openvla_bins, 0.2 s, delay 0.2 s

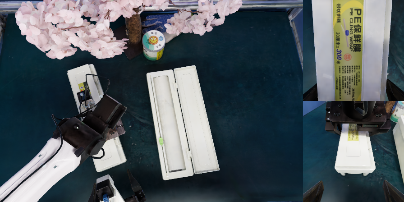R -105 221 625, -31 -61 73, 93 -36 9, 91. L -158 81 701, -12 -2 99, 93 -34 11, 95. Camera 769, 0 -30 -95

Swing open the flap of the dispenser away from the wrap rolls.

128 128 128 128 128 128 242 127 123 113 130 131 127 255
